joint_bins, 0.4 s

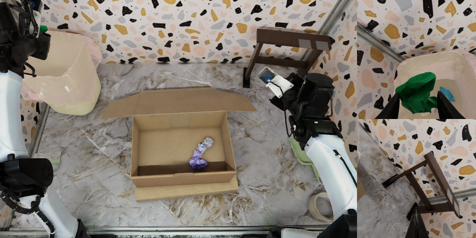R joints -3 83 65 -5 -6 -56, 459 -320 268, 93 4 -37, 33 -57 75, 0. L joints 9 117 136 -50 -3 31, 544 418 370, 85 20 -50, -6 -89 -45, 45. Camera -4 -1 850, 48 0 -87, 0 -100 0

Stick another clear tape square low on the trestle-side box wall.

107 99 103 113 42 178 0 130 132 128 130 128 127 123
